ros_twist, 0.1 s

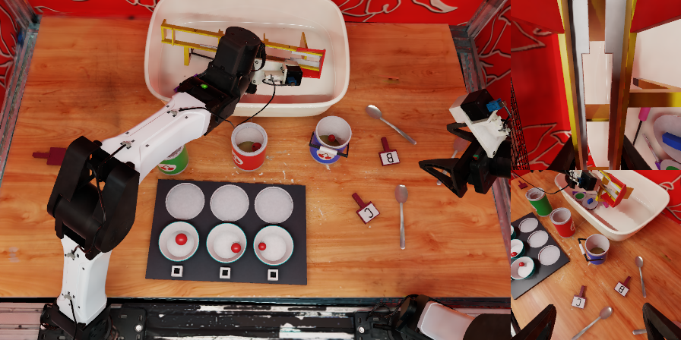R 278 -302 262, 49 59 -64, 77 -64 -2, 81. L 538 5 166, 84 -26 -47, -47 7 -88, 36. Camera -12 18 860, 38 -3 -93, 1 -100 3

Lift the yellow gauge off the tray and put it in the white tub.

right_twist: {linear: {x: 0.000, y: 0.000, z: 0.000}, angular: {x: 0.00, y: 0.00, z: 0.00}}
right_gripper: {position: 0.082}
left_twist: {linear: {x: 0.113, y: -0.014, z: -0.084}, angular: {x: -0.04, y: -0.34, z: 0.02}}
left_gripper: {position: 0.000}
